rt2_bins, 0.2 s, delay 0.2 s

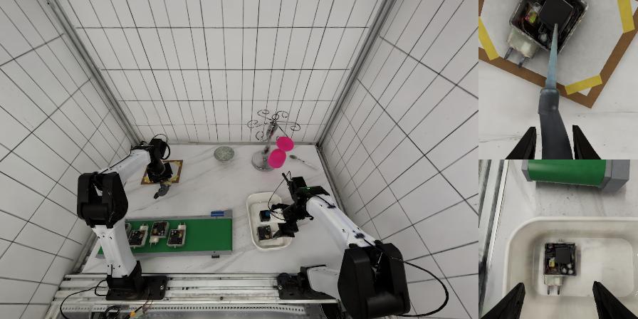R 191 -198 102, -7 50 -86, 99 12 -2, 73. L 436 311 69, 15 11 -98, 46 -89 -3, 35. Camera -54 -65 800, 65 0 -76, 0 -100 0

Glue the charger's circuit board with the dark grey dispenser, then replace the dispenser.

0 128 128 128 128 128 128 58 124 105 125 131 121 126 202
